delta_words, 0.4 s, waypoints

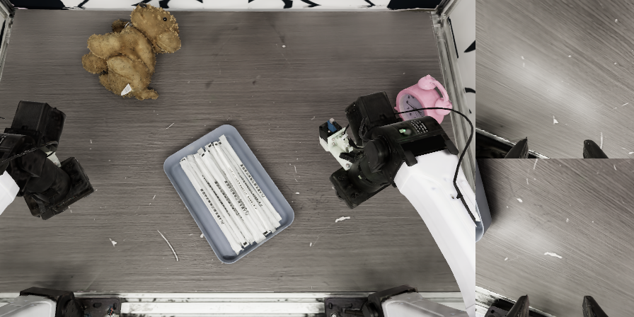R 215 703 179, -1 100 1, 85 0 53, 40. L -311 721 164, 0 100 -2, 84 1 55, 40. Camera 843, 0 95 32, 100 0 0

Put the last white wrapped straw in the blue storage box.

R right 30 down 14 near 14 tipnear 2 tipright 1 open 1 L right 0 cw 1 open 1
